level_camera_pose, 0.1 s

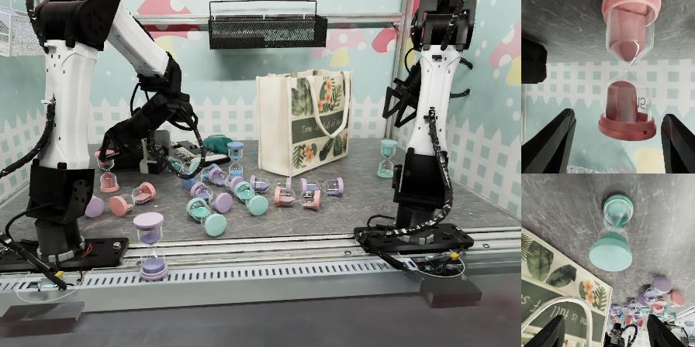R 343 185 936, -45 89 7, 13 14 -98, 63. L -355 252 839, -77 64 8, -12 -1 -99, 64. Camera 346, 0 34 94, 100 0 0
R586546484455589507513514402063 L411563460423564508488499401064

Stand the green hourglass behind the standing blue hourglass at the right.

R577534482456589514530529409064 L416553459425565509489502401064
